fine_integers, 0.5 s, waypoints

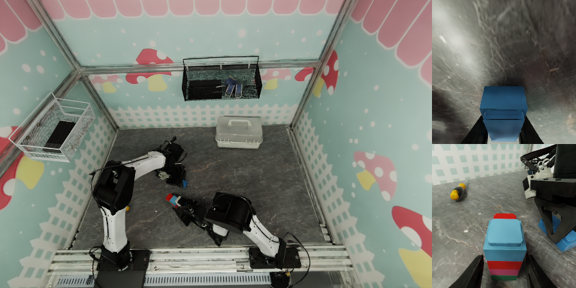R 216 106 37, 55 80 -22, 82 -57 0, 47. L 340 103 19, -4 -24 -97, 97 -25 2, 31. Camera -100 -79 898, 62 0 -79, -1 -100 -1
21648,10569,3749,-18444,-9738,-14766,4734,34030,10309,1912,23483,18133,-2687,3063

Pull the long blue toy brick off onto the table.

21655,10563,3742,-18449,-9736,-14768,319,34068,10293,1861,23474,18155,-2693,4764
